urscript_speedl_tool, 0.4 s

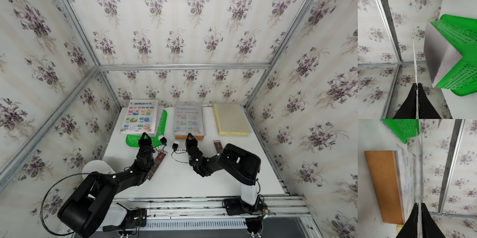R 68 670 435, -8 6 99, -1 -100 6, 8. L -201 609 400, -28 6 96, 0 100 -6, 2. Camera 786, 0 76 65, 100 0 0

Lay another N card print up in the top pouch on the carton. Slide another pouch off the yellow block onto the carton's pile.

speedl(in_tool([0.001, -0.032, 0.001, 0.05, 0.00, 0.01]), a=5) # right
rq_move(255) # right
speedl(in_tool([0.000, 0.000, 0.000, 0.00, 0.00, 0.00]), a=5) # left
rq_move(255) # left
